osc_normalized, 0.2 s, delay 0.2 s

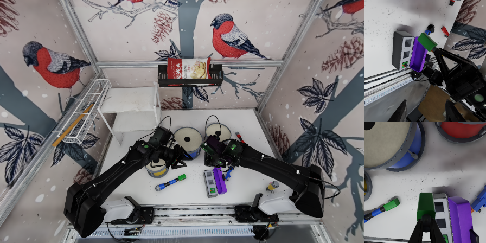R 213 -85 170, 34 14 -93, -8 -98 -17, 11. L 186 35 228, -2 -79 -61, 30 -58 75, 45. Camera -124 59 879, 65 -1 -76, -1 -100 0

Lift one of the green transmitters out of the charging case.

[0.037, 0.017, 0.052, 0.056, -0.109, -0.076, 1.00, 0.174, -0.041, 0.026, -0.012, 0.111, 0.025, -0.02]
